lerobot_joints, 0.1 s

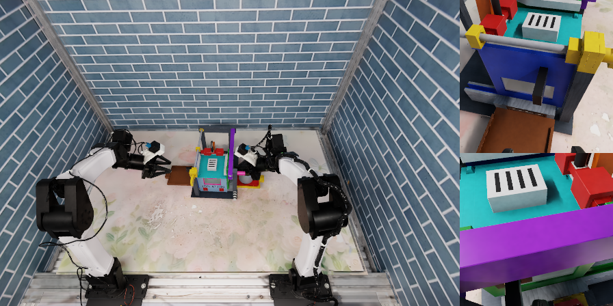R joints 9 105 70 -21 -52 -50, 400 -111 134, 22 83 -51, 97 -25 0, 0. L joints 1 106 80 -49 60 72, 383 169 170, 15 -86 -48, -98 -17 1, 40. Camera -120 -86 875, 63 1 -78, 0 -100 -2
{"right_j1.pos": 9.2, "right_j2.pos": 105.5, "right_j3.pos": 70.4, "right_j4.pos": -21.2, "right_j5.pos": -52.4, "right_j6.pos": -50.4, "right_grip.pos": 0, "left_j1.pos": 1.1, "left_j2.pos": 105.9, "left_j3.pos": 80.2, "left_j4.pos": -49.3, "left_j5.pos": 60.0, "left_j6.pos": 72.3, "left_grip.pos": 42}

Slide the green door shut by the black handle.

{"right_j1.pos": 9.1, "right_j2.pos": 105.3, "right_j3.pos": 70.3, "right_j4.pos": -21.2, "right_j5.pos": -52.6, "right_j6.pos": -50.3, "right_grip.pos": 0, "left_j1.pos": 1.1, "left_j2.pos": 105.9, "left_j3.pos": 80.2, "left_j4.pos": -49.3, "left_j5.pos": 60.0, "left_j6.pos": 72.3, "left_grip.pos": 43}
